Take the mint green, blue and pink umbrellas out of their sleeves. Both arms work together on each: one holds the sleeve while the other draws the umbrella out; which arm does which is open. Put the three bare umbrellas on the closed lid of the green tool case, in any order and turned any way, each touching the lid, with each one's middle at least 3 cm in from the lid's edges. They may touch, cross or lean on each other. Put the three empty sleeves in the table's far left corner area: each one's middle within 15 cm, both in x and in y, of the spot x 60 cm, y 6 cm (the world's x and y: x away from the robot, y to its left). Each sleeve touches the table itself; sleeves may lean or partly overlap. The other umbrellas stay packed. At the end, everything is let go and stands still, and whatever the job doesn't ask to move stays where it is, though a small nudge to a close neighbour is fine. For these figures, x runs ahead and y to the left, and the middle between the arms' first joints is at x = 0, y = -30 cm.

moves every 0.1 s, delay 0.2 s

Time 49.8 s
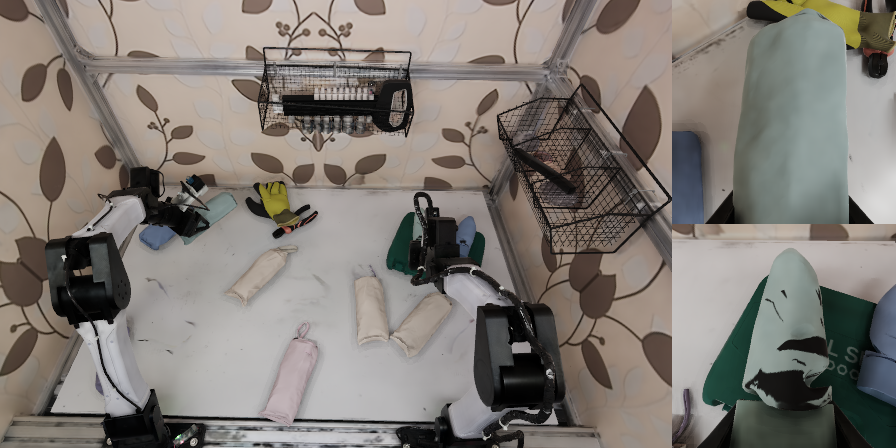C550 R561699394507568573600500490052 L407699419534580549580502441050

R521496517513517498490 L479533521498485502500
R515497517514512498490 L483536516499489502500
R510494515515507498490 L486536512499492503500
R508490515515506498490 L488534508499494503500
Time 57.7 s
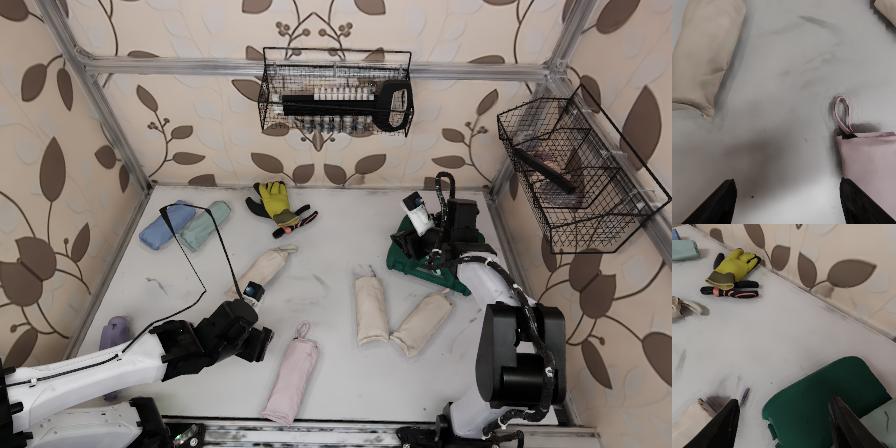C550 R544683398451552569580495560063 L457702339521581554592502460070

R487519483489485501500 L508498480503490503500
R486518483489484501500 L516497472503492503500
R488519483489487502500 L512494481504493501500
R488519482488487502500 L508493486505492501500
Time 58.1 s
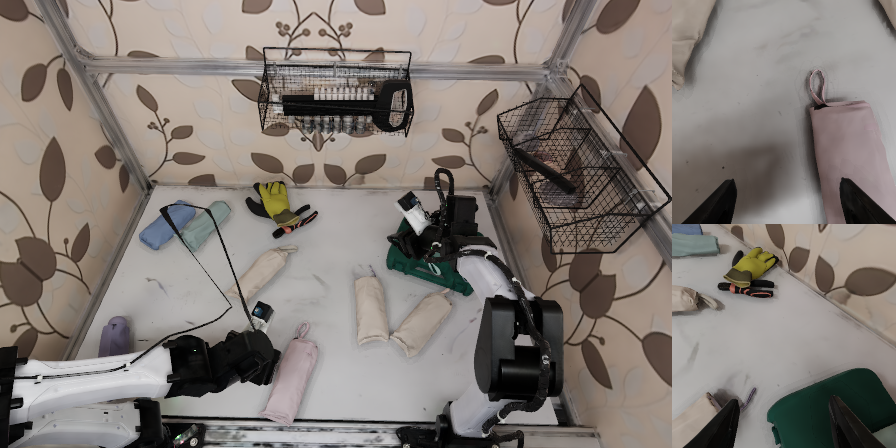C550 R541683398444553563572494569063 L461704328519583553592503461070

R489519482488488502500 L506493489505492501500
R489518483488488502500 L508493487505494502500
R490518483489489502500 L508493489505495502500
R490518483488490502500 L505493493505494502500
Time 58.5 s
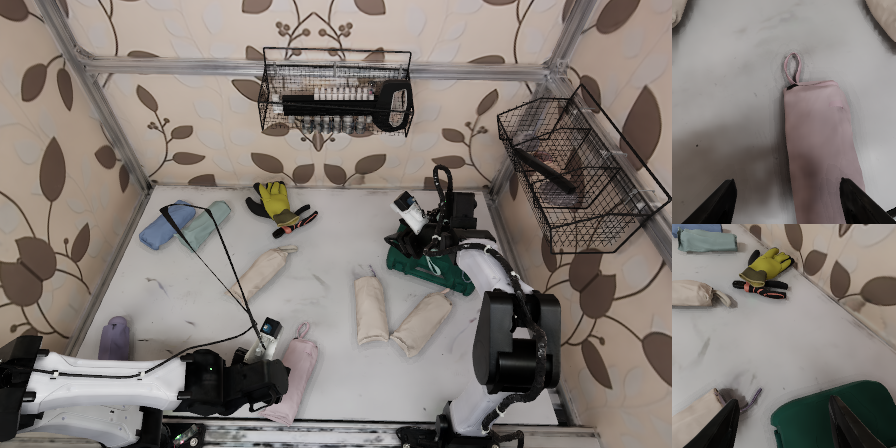C550 R538682398438554558565493576063 L466704320518583553593503463070

R491519483488492503500 L503494496505495502500
R492518483488493503500 L501494499505496502500
R493518483488494503500 L500494500505497502500
R493517484488494503500 L501494499505497503500
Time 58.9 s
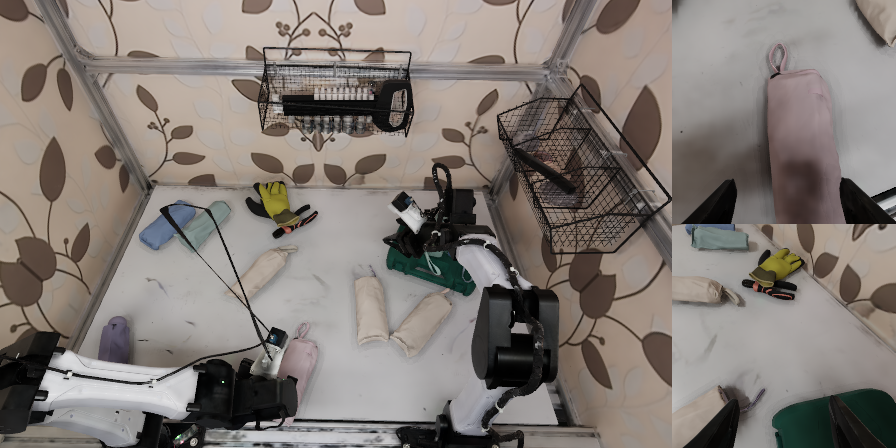C550 R537682397435554554560493580063 L469704316517583553594502466070

R492517485488494503500 L503494498506498503500
R492517485488493503500 L503494498506498503500
R493517485488494503500 L502493499506498503500
R494517485488495503500 L500493502505498503500
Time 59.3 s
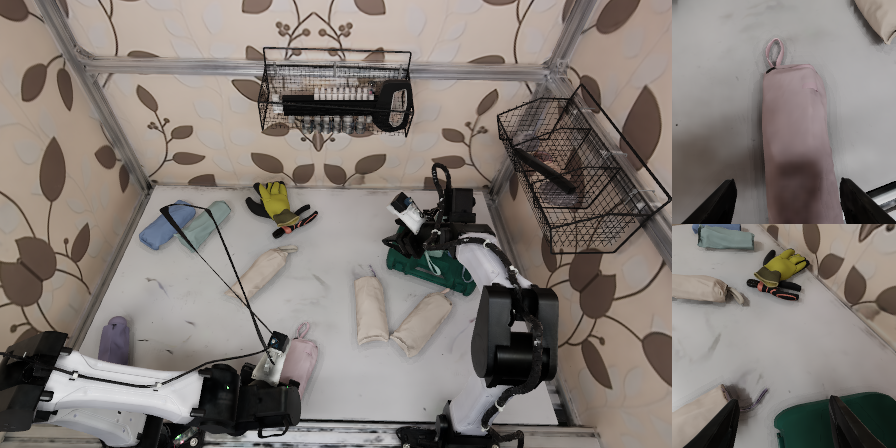C550 R536683397434554552558493581063 L470704313517583553594502467070

R494517484488496503500 L499493504505499502500
R495517485488496503500 L497494505506499503500
R496515486489497502500 L497494505506500503500
R497511489491498502500 L497494505506500503500
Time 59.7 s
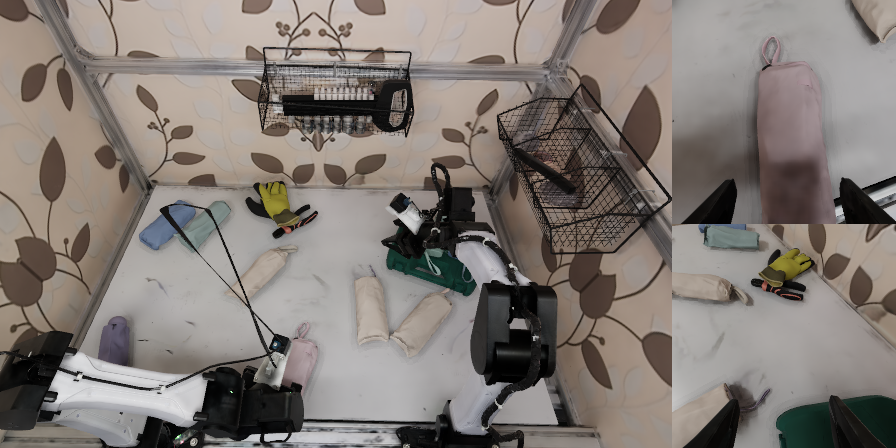C550 R535684396432555549555495583063 L471704312516583554595502468070

R498506491494499501500 L497494505505500503500
R499502495497500501500 L498495504505500503500
R500501497 L499496503503500502500
L500498501
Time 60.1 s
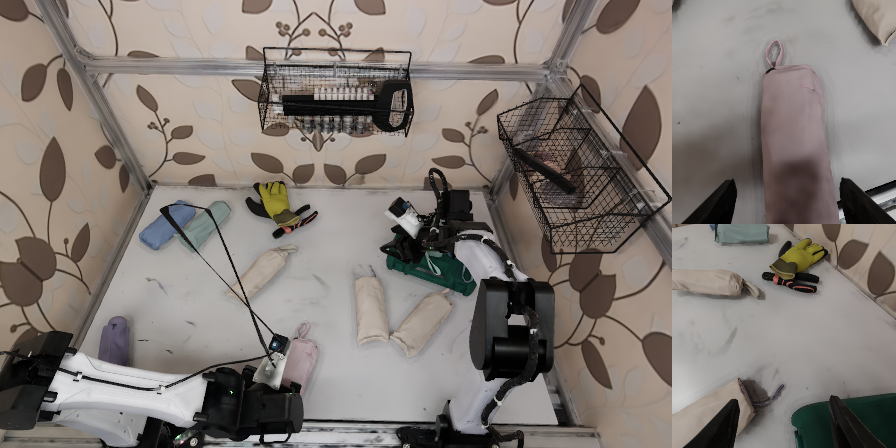C550 R534687393430557543553502585063 L471703313515582556595504468070

hold
hold
hold
hold
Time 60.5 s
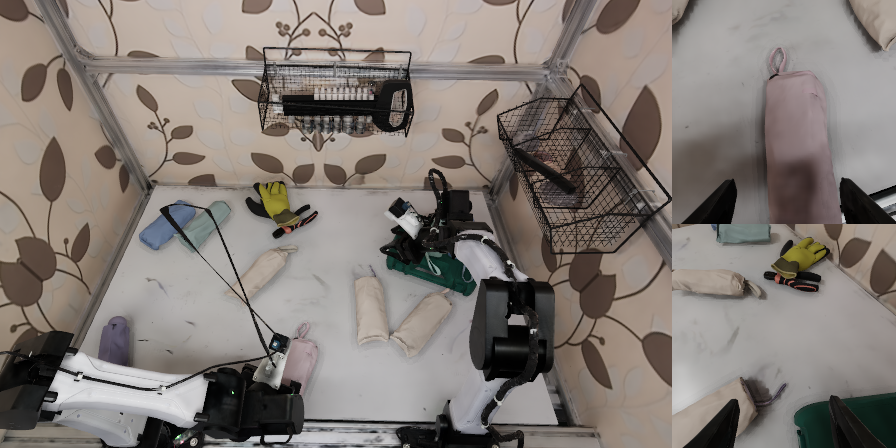C550 R534687393430557542553503585063 L470702314514580558595506469070

hold
L503510500500500500508
L504520501500499500508
L506529502500499499505
L504531503
R500498501 L503528503
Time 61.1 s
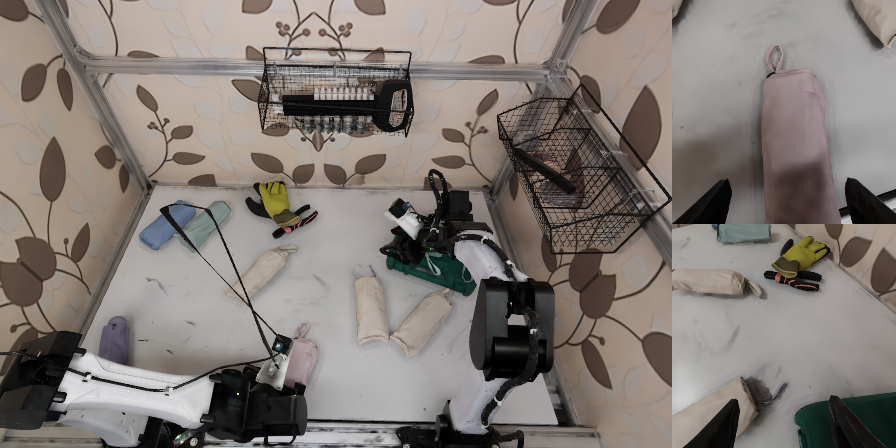C550 R534687393430557542553503585063 L472705314513581558595507469078

R500498501 L504521503
R500498501 L504518503
L502516503
L500515504
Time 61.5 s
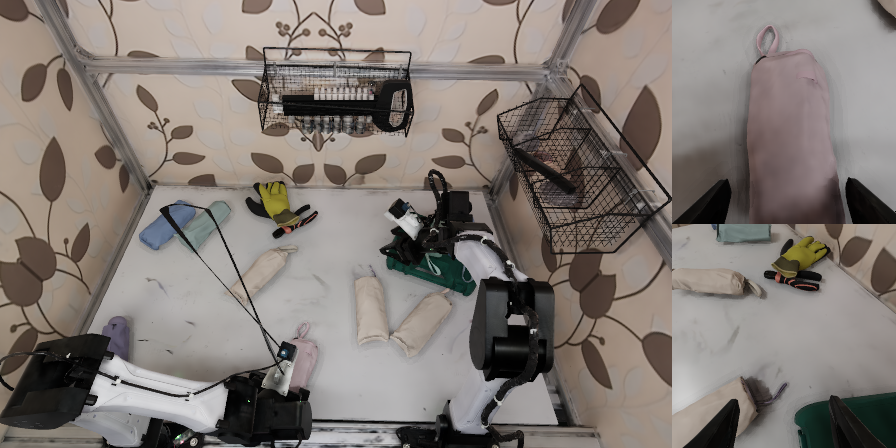C550 R534687393430557542553503585063 L473712314513581558595507469078

L498514504
L497514504
L496515504
L496513504
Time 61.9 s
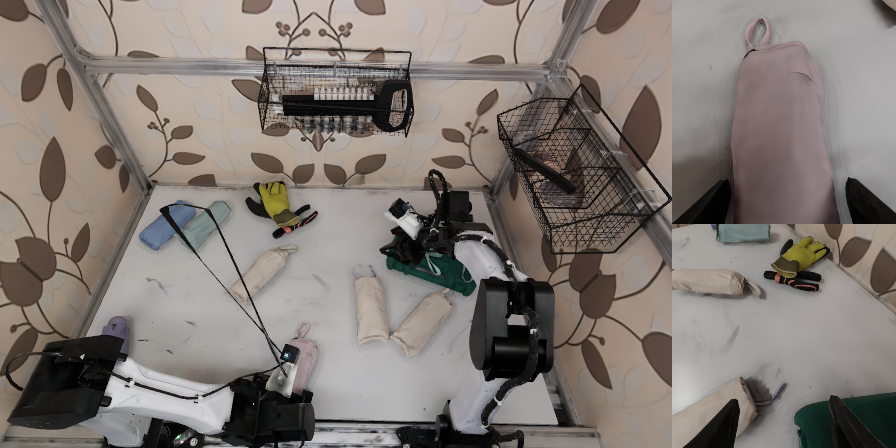C550 R534687393430557543553503585063 L475716314515580558595505469078

L495510504
L495507504
L494506504
L493506504
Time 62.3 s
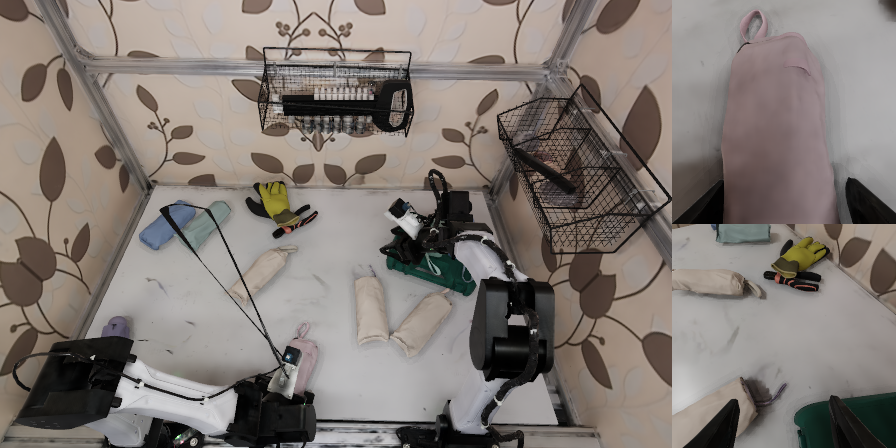C550 R534687393430557543553503584063 L475718314515580558595504469078

L492507504
L493506503
L496503501
hold
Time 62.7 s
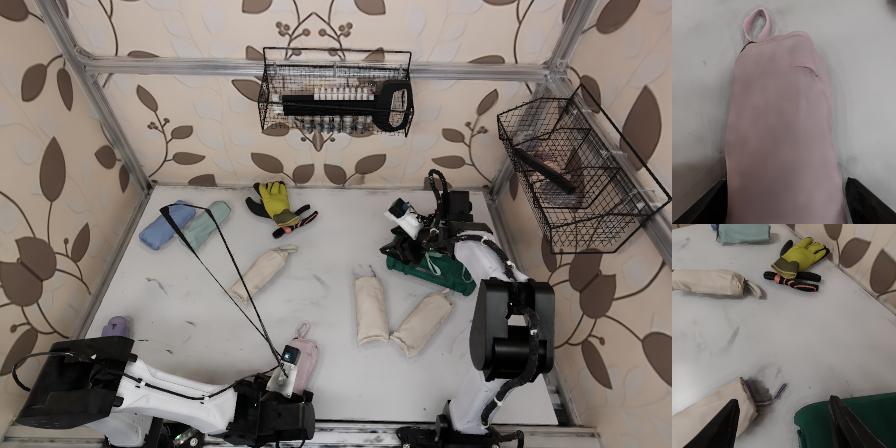C550 R534687393430557543553503584063 L474719314514580558595505469078

hold
hold
hold
R499500500500499499533 L500500500500499500494
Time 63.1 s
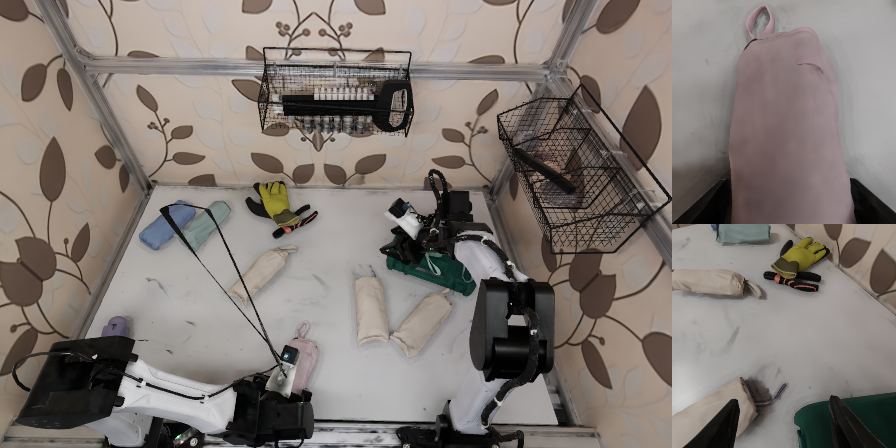C550 R534687393430557543553503584063 L474719315514580558595506469078

R497500499500498499533 L500500500500499500494
R493499498500496499518 L500500500500499500488
R488498496500495500500 L500499500500499500488
R483497495500493500500 L500499500500499500488
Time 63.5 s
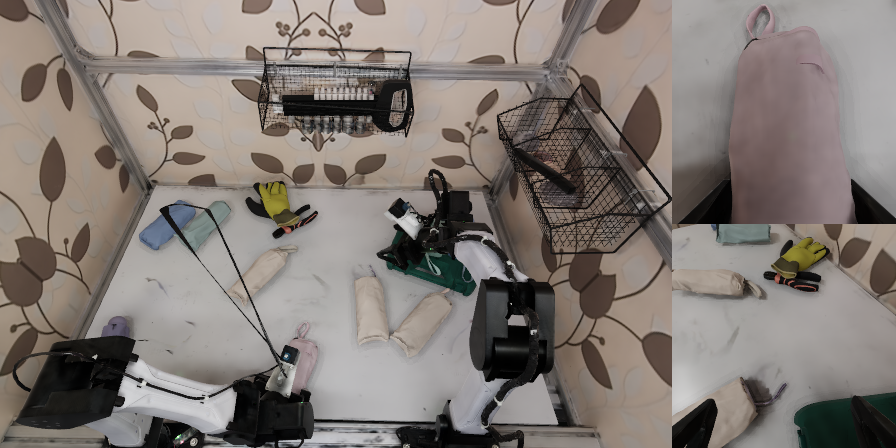C550 R534687393430557543553503585095 L474719315514580558595506469071

R481497495500492500500 L500499500500499500488
R481497495500491500500 L500494500500499500488
R481497495500490500500 L501488500500499500488
R481500494499491500500 L502473500500500500488
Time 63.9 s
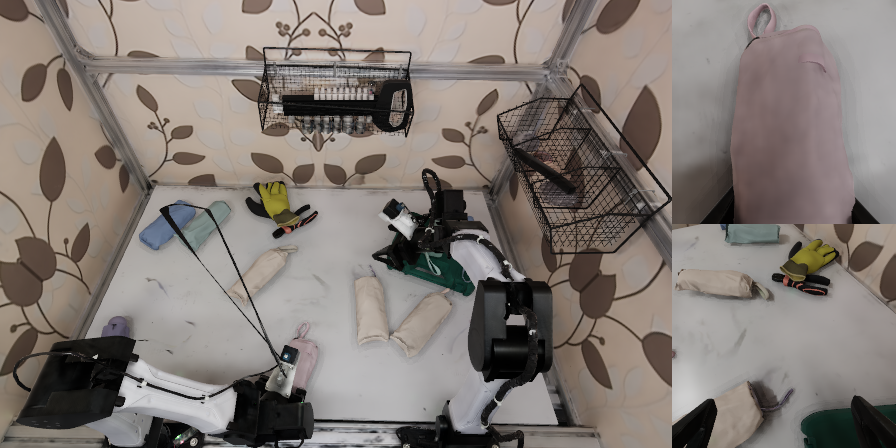C550 R530686392428557539549502587095 L473719315513580558595506469054

R481503493498491501500 L503458500500500499488
R484506493497492501500 L506453500500500496488
R484505494497492501500 L505449506500503495494
R483505495497491501500 L500451511500505497494
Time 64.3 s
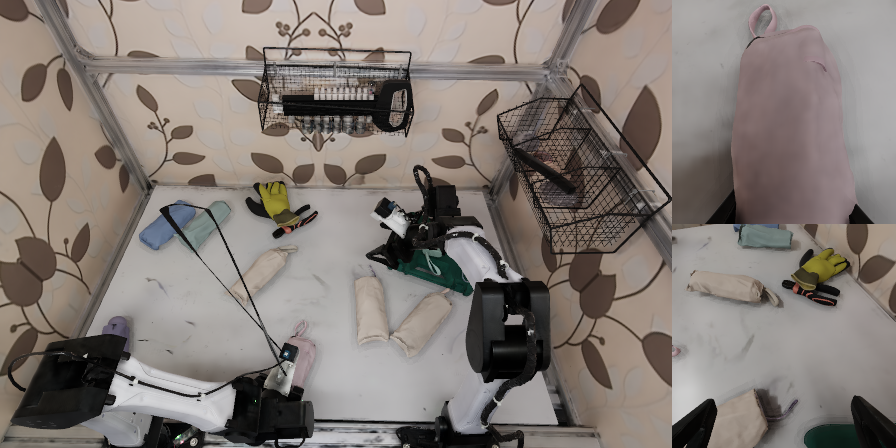C550 R526684391426557536544500590095 L473714315510581558595510469050

R485506496497492501500 L498463510500505499494
R484507494496492502500 L498471519500512499504
R483507493496491502500 L498479527500520499500
R480506493496490502500 L496482538501525498500
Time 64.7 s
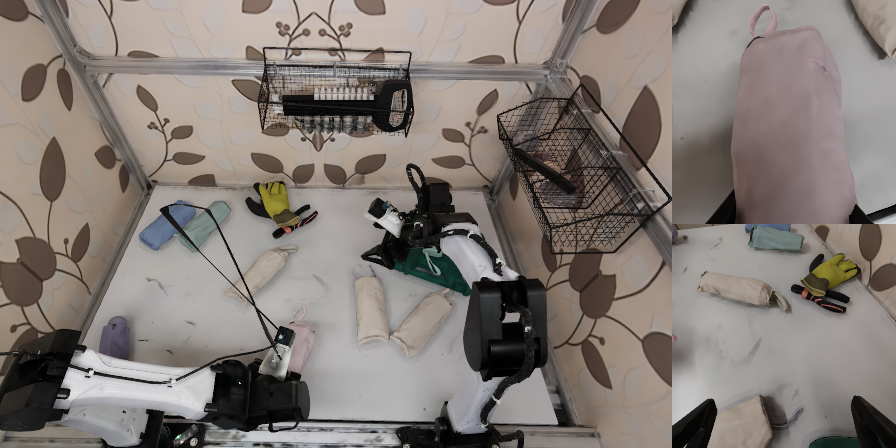C550 R522683390425557532539499592095 L472703318513581557594507468050

R478505493497490501500 L499483540502530496500
R483507494497492501500 L510486524502527495500
R485507493496492501500 L516484524502530494500
R484507494496492501500 L518482527503532493500
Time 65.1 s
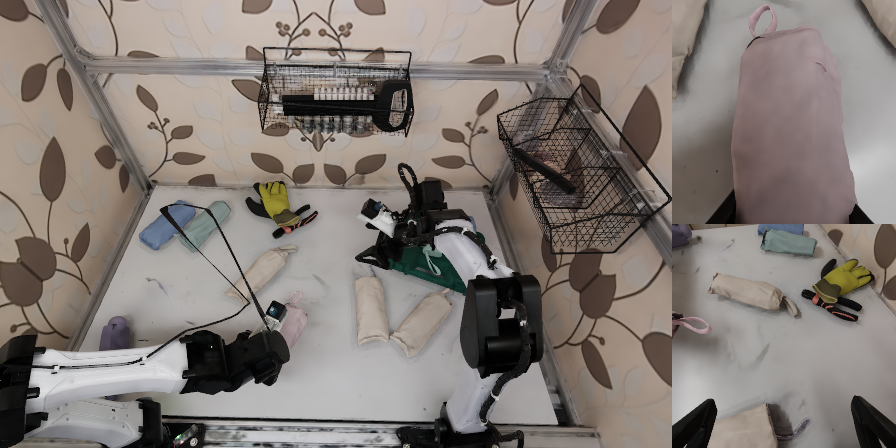C550 R518682388423557527532499595095 L464701331517584552589509456050

R486507495496493501500 L516481525503526491500
R484507494496492502500 L515479529505528490500
R483507493496491502500 L518477531505532490500
R486507495496492502500 L520477527505527489500
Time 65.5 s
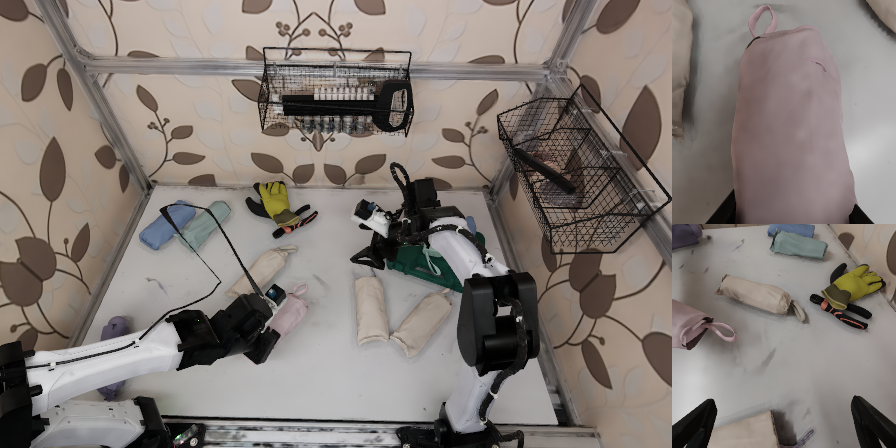C550 R514682387422558523528499596095 L462702339524586544580508440050

R484506493496492501500 L520473533507528489500
R483506492496492501500 L522468537508532487500
R485506494496493501500 L523468532508527487500
R484507494496492501500 L518469536509528488500
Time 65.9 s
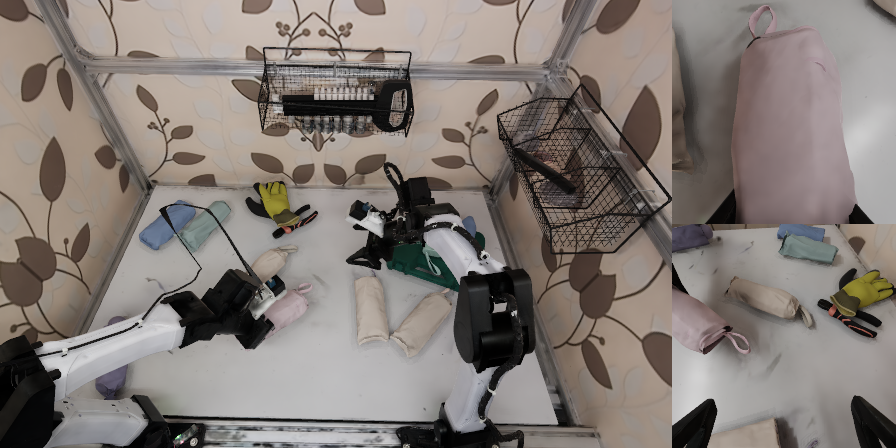C550 R511682387421558519523499597095 L460703347532588535567505426050

R484508493496492501500 L516471534508531489500
R486508494496493501500 L517473528507527489500
R484507492496492501500 L512472533507527489500
R483507493496491502500 L512472532506531489500
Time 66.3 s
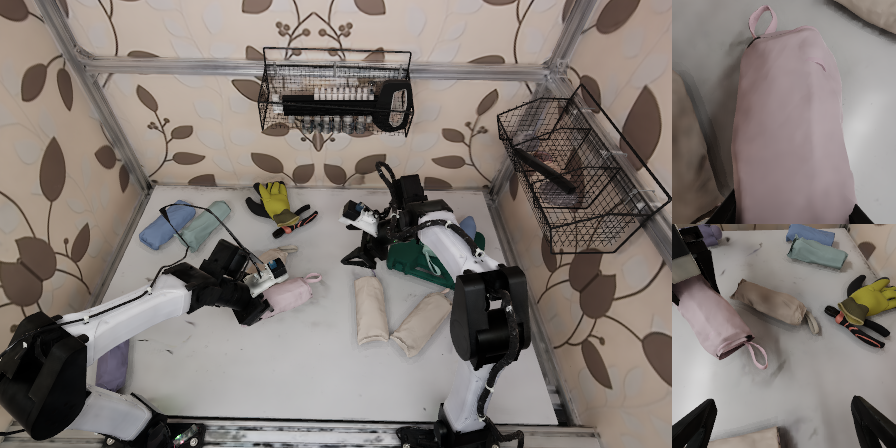C550 R507681386420558515518499598095 L459701359541587527552502415050

R486507494496492502500 L514474526506527489500
R484508493495492501500 L510475530506527489500
R482509492495492501500 L509476526505530490500
R484508493496493501500 L511477522504525490500
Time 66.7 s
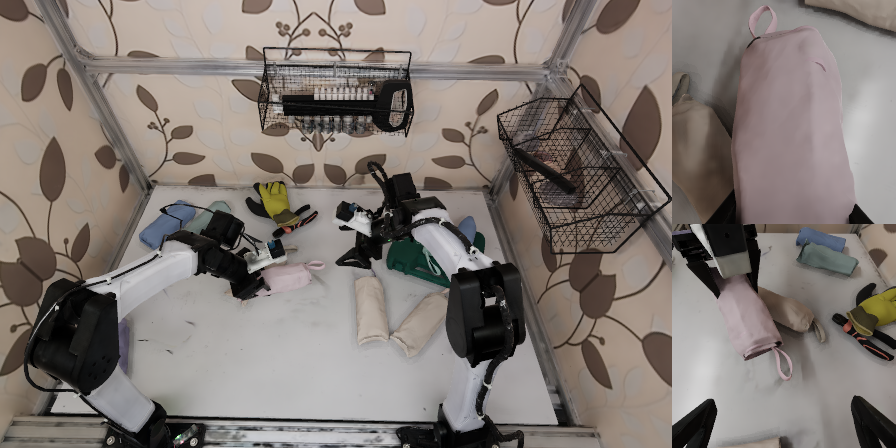C550 R504681385419558511512499599095 L458699371546587519535502406050

R476517493496494501500 L508478523505524489500
R469524494495495501500 L507479516503524490500
R473523497495496501500 L511478513502520489500
R473528498495497501500 L511480507503515489500
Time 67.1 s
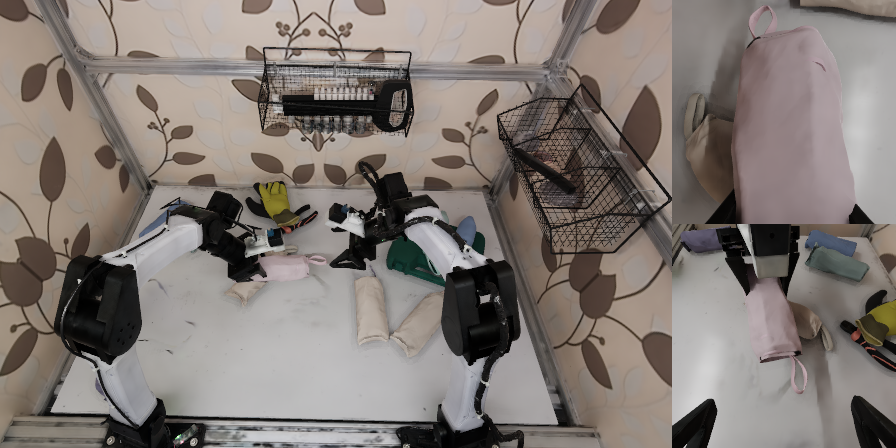C550 R499681383419558507507498600095 L457698380549586510516502401050

R477530500495499500500 L511481497502511489500
R477530501495500500500 L513481497501509489500
R478530500495500499500 L514480502502507489500
R482528501496500499500 L514481504503506489500
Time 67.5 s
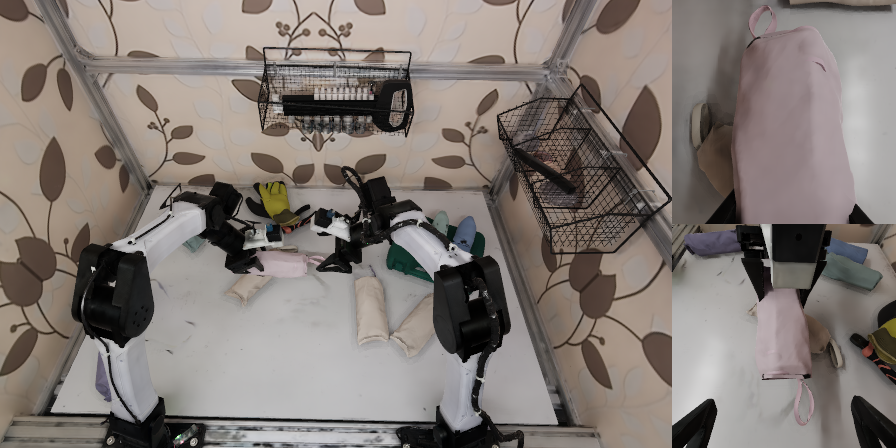C550 R491684383417556504504499600095 L456697383550586504505501400050

R487526502496501498500 L513482503503505489500
R490525502496501498500 L513482502502504489500
R491525501496501498500 L513482503502504489500
R490526499496500498500 L513482503502503489500
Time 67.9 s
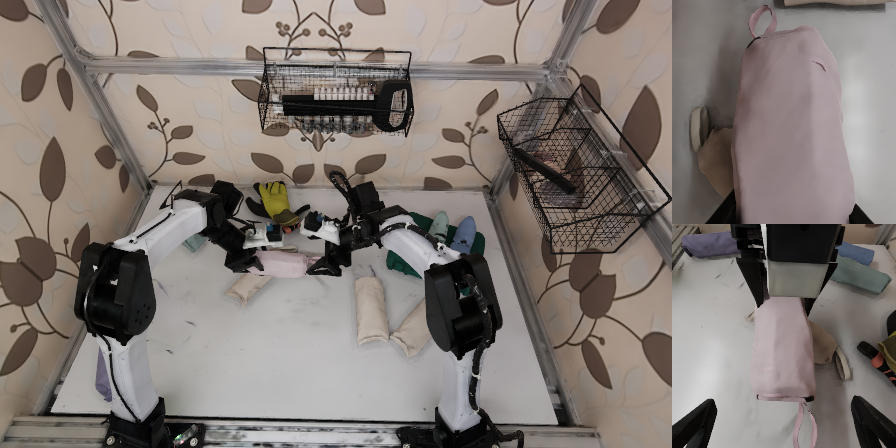C550 R485687383417555503504499600095 L456697383550586502502501400050

R490526499496500497500 L513484502502503489500
R490526499496500497500 L511488500501502491500
R492524499496500497500 L508491500501502493500
R495522499496500498500 L506492501501501495500
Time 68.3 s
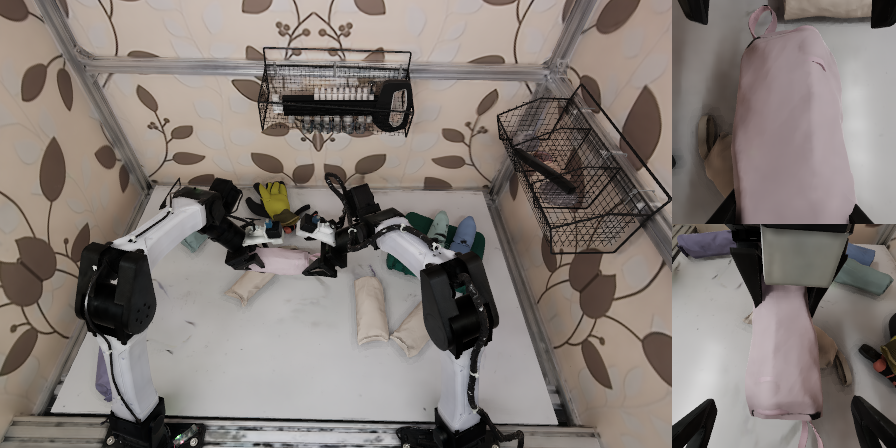C550 R483689383417555504504499600095 L458695384555584502501502400050

R497521499496500498500 L504494501502500497500
R498520499496500498500 L502496502
R498520499496500498500 L500498501
R499521498495500497500
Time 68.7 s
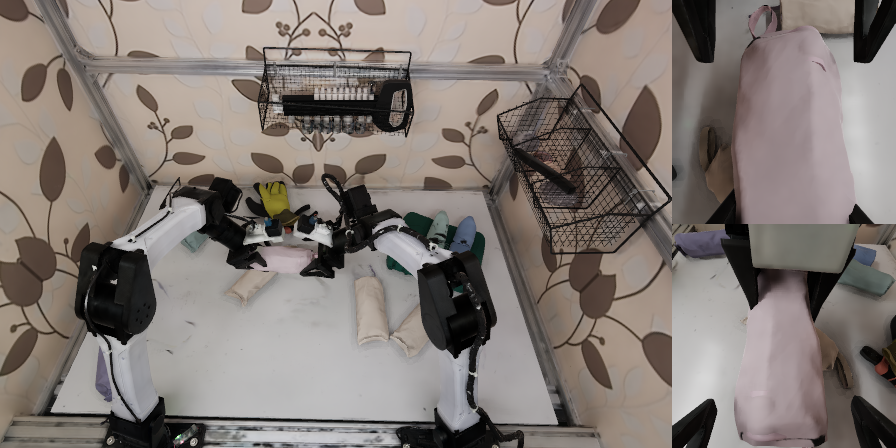C550 R482689383417555504504499600095 L460693384559581501499502400050

R499519498496500497500 L499499498
R499512498497500498500 L499499498
R500504498 L499499498
L499499497
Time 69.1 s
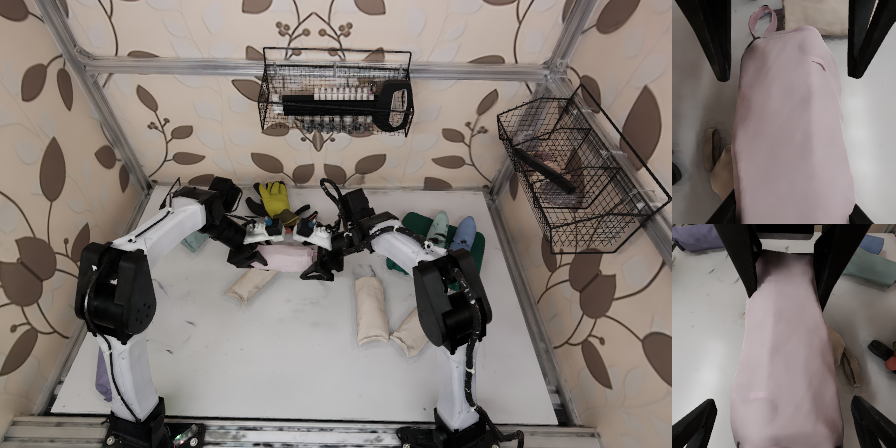C550 R481694383418557502504502600095 L460693384559580502499503400050

L499499497
L499499498
hold
hold
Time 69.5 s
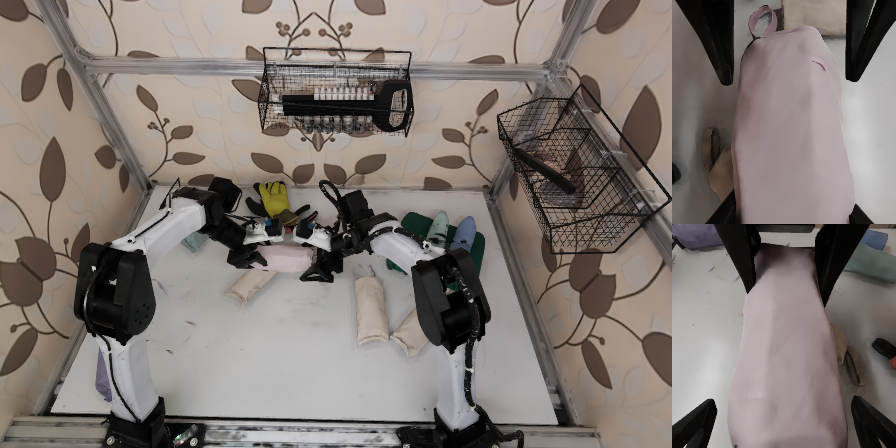C550 R481695383418557502504503600095 L460693384559580502500503400050

hold
hold
R500499500500500500460
R500499501500500500460
R500499500500500500460
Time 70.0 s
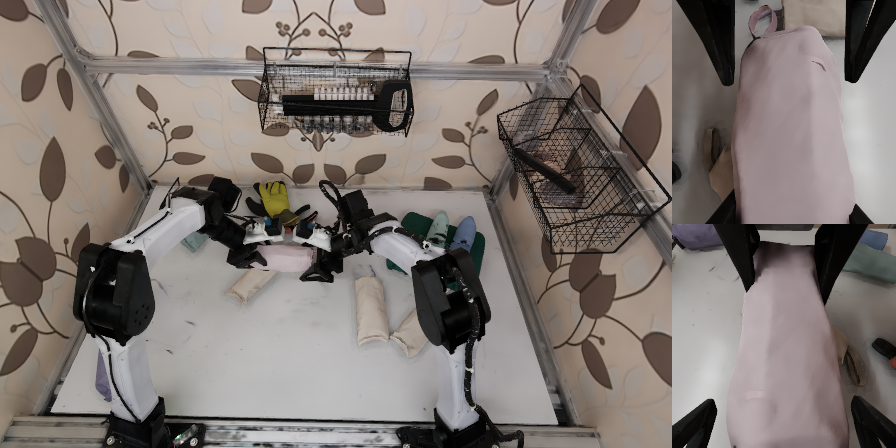C550 R481695383418557502504503600086 L460693384559580503500503400050

R500499500500500500460
R500499500499500501460 L499501502
R501499501499501500460
R504499502499502500460 L497501501
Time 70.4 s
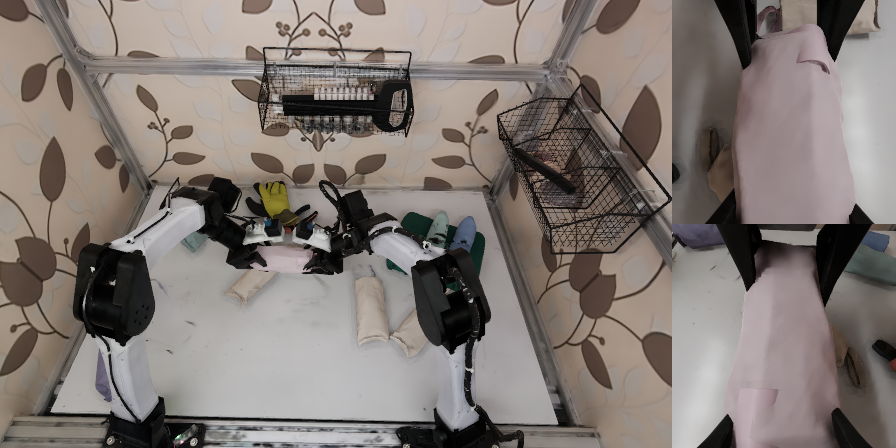C550 R481695382418557501503501600051 L460693384559581502499503400050

R506499502499502500460 L495501501
R517499501499501500460 L483501501
R527499500 L472501501
R541499500 L458501500
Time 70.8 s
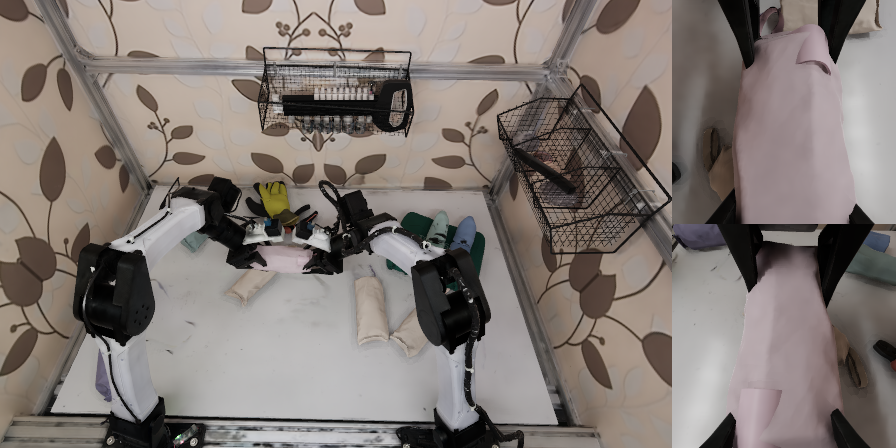C550 R481695382418557501503502600050 L460693384559581502499504400050

R552498499 L448500501
R557495499 L445500500
R558494497 L444500497
R552492497500505500490 L451502499500500503500
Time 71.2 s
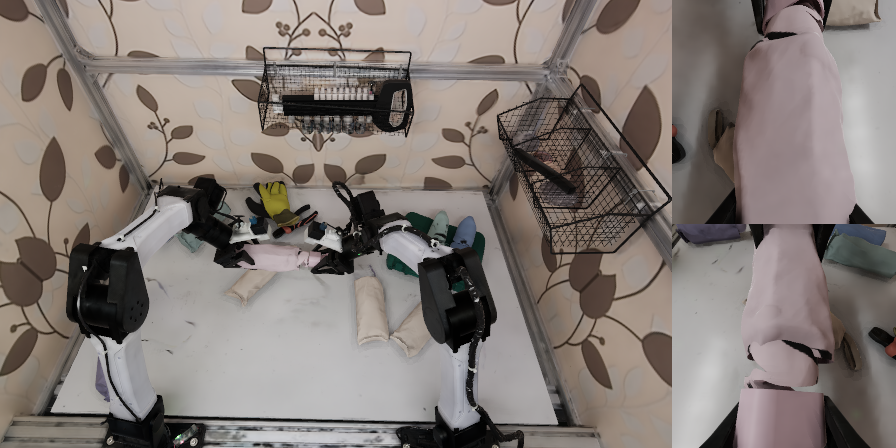C550 R489696383418557501503502600050 L451693385561579503501503400050

R545490498502508500490 L460503501500499504500
R529483501505512502490 L478505503499496503500
R518476507509516503490 L488507506498493503500
R515473514510520504490 L492508510498490503500
